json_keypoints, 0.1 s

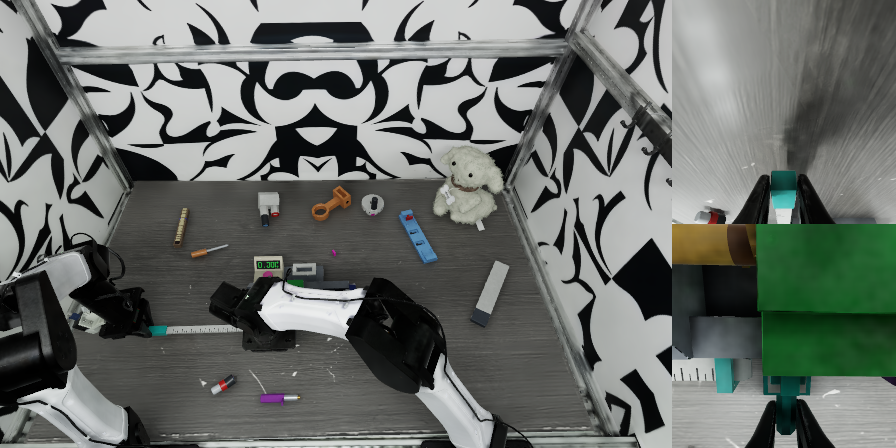R 235 82 34, 24 -1 -97, 2 -100 1, 13. L 263 366 38, 1 -24 -97, 100 2 1, 18. Camera -130 -47 861, 64 -1 -77, -1 -100 0
{"right": {"points": [206.6, 82.2, 150.6, 234.5, 98.1, 33.8, 235.1, 65.0, 34.1]}, "left": {"points": [261.7, 395.3, 154.2, 281.6, 366.5, 37.9, 244.1, 365.7, 37.7]}}

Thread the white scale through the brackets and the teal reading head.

{"right": {"points": [206.4, 82.3, 150.5, 234.6, 91.5, 33.8, 235.0, 71.5, 34.1]}, "left": {"points": [262.2, 388.9, 154.3, 275.2, 360.2, 38.0, 252.4, 359.9, 37.8]}}
